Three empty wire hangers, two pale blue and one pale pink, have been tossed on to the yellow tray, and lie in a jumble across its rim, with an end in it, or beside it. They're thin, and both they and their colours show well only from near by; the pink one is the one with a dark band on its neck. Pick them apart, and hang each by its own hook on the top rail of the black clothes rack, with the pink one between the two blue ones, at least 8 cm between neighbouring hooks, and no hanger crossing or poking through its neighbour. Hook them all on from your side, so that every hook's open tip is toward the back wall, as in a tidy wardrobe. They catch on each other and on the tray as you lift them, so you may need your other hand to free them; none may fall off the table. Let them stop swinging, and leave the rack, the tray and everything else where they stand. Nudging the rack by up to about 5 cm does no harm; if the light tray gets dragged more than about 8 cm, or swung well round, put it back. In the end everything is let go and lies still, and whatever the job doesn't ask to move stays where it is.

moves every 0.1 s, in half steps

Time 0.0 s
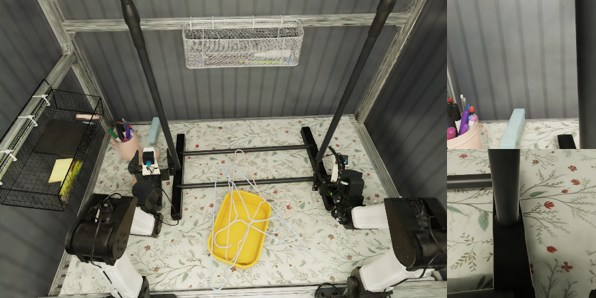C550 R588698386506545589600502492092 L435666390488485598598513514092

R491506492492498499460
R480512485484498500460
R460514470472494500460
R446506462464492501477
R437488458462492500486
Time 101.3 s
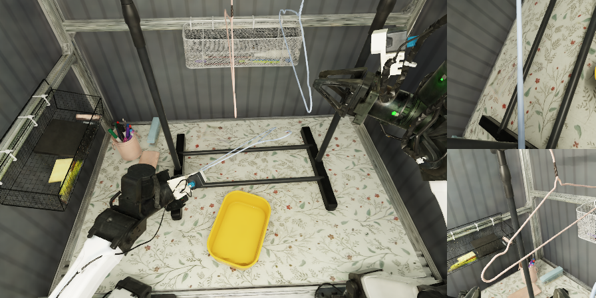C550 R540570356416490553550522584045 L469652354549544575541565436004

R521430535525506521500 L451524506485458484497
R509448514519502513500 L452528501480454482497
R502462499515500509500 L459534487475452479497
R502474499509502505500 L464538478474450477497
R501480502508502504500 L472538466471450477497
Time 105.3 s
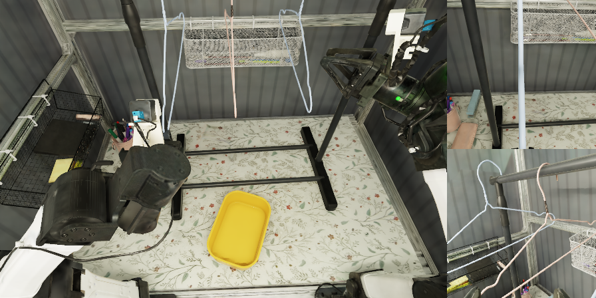C550 R542563359418479553550518585045 L468589337503522598600499497004

L497476518508488509497
L498476520508488506497
L500478518508488509497
L500482516506490508497
L500486513506490508497
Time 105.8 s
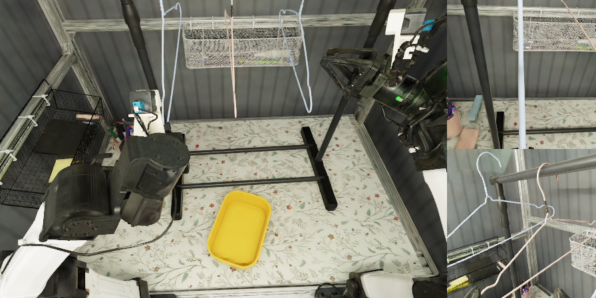C550 R542563359418479553550518585045 L469586339501520598600499499004

L498494510504490507497
L496494508504490507497
L496496508504490507497
L494498508503490510497
L492498506502492509497
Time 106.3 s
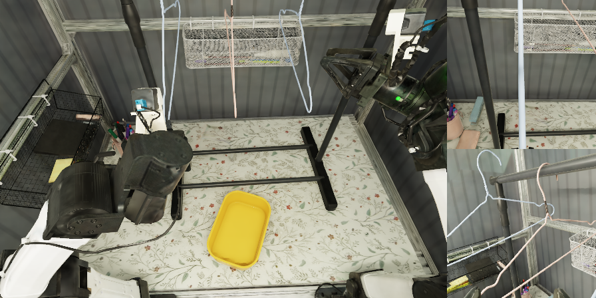C550 R542563359418479553550518585045 L469585340499519598600500501004

L494498505502494506497
L494498502501496504497
L496498501
hold
hold
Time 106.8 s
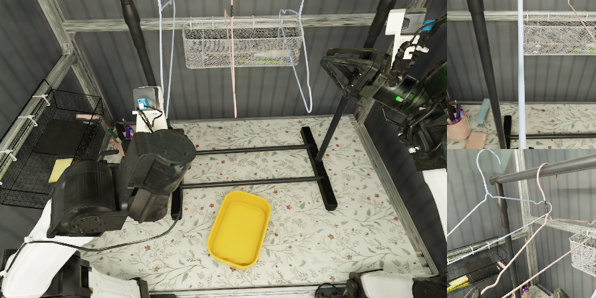C550 R542563359418479553550518585045 L468585340496518598600503503004

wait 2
L500504513
L497508525502500496497
L499514547502502493497
L504514559503508487497
L511508564506510482497
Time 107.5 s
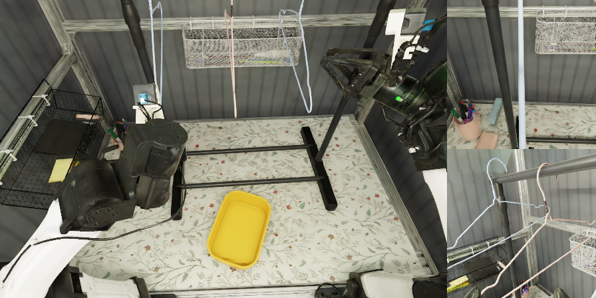C550 R542563359418479553550518585045 L463589348489519597599505511004

L521506563508514481497
L529514551507518484497
L530518540507518487497
L529510523508518488497
L524506511508514488497
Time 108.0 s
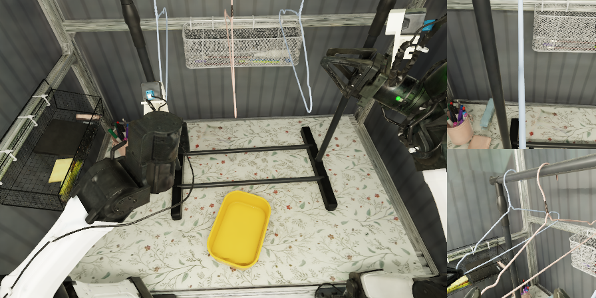C550 R542563359418479553550518585045 L464596358491520598600502509004

L519502505508512488497
L515506506507510489497
L514502504507510489497
L513504503507508489497
L511508501505508491497
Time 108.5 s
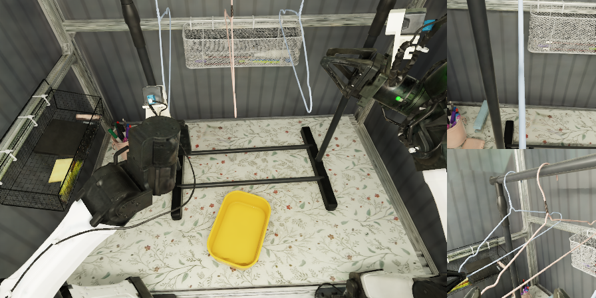C550 R542563359418479553550518585045 L465598358493518598600500507004

L511512501504508492497
L511514501502508493497
L513514503502508496497
L513512503502508496497
L514512501500508497497
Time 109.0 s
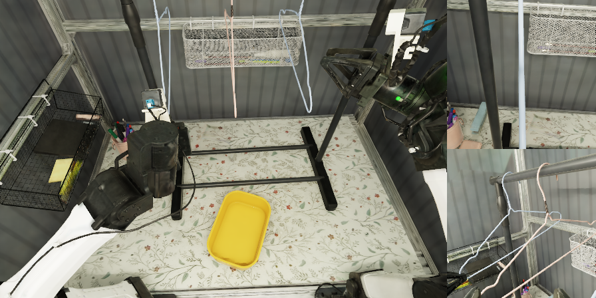C550 R542563359418479553550518585045 L464599359493516598600498507004

L513510500499508496497
L513508500497508497497
L513510500497508497497
L513508500497508497497
L510508500499508498497
L510508500499506498497
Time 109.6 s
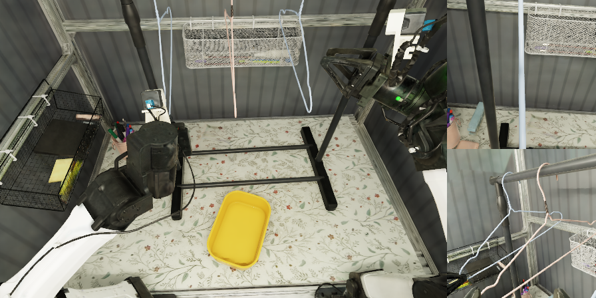C550 R542563359418479553550518585045 L465599358495516599600497506004

L508508501
L507506502
L506506501
L504506502
L504506502
L504506502
L504506502
L504506502
L503506500
L503506500
L503506500
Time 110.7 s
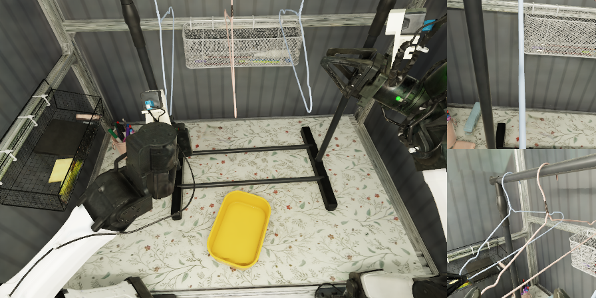C550 R542563359418479553550518585045 L465600359496516599600495505004

L501506502
L501504502
L500504500
L502504499
L500504500
L500504500
L500504500
L500504500
L500504500
hold
L500504500498500501540
L499504498498500501540
L497494500502500499529
L491472495509498492505
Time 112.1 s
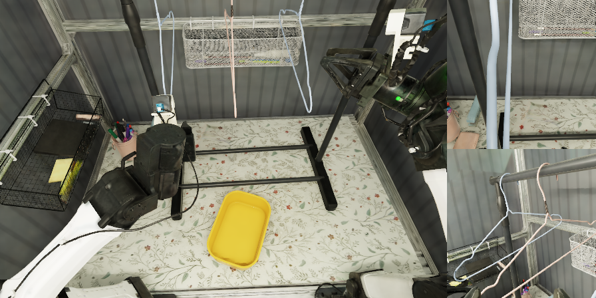C550 R542563359418479553550518585045 L467605359497522598600502502045

L489464496511496488500
L489464496513496487500
L489466496511496488500
L492472496510496490500
L493480498506496495500
